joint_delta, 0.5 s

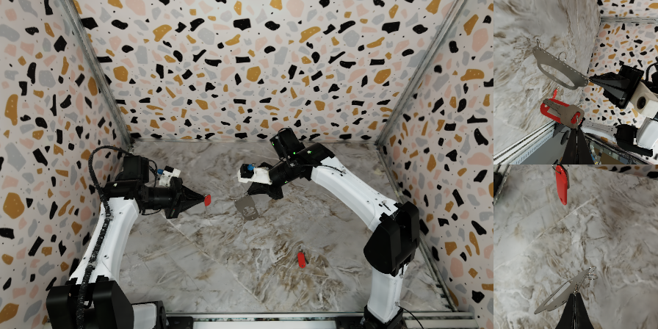R joints 34 113 107 -57 -35 -55, 333 41 210, 0 69 -72, 99 11 10, 2. L joints 5 76 66 -55 59 -34, 289 188 241, 30 -84 -46, 25 -40 88, 2. Camera -115 75 875, 64 -2 -77, -1 -100 2

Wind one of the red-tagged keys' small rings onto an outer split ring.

R484411479382461567498 L343574594536503318498
